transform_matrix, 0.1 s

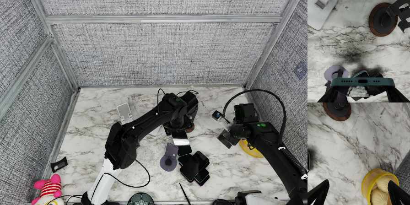R 295 -281 169, 52 1 -86, 63 -68 37, 91. L 316 -57 145, 13 -15 -98, 22 -96 17, 71. Camera -140 57 896, 64 0 -77, -1 -100 -1
right matrix: 0.578 0.631 0.518 0.295 0.733 -0.681 0.011 -0.281 0.360 0.373 -0.855 0.169; gripper: 0.091
left matrix: 0.966 0.220 0.133 0.316 0.238 -0.960 -0.146 -0.057 0.096 0.173 -0.980 0.145; gripper: 0.071

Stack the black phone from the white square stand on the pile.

right matrix: 0.579 0.629 0.519 0.295 0.732 -0.682 0.011 -0.281 0.360 0.374 -0.855 0.169; gripper: 0.092
left matrix: 0.935 0.354 -0.009 0.277 0.349 -0.926 -0.146 -0.064 -0.060 0.134 -0.989 0.135; gripper: 0.057
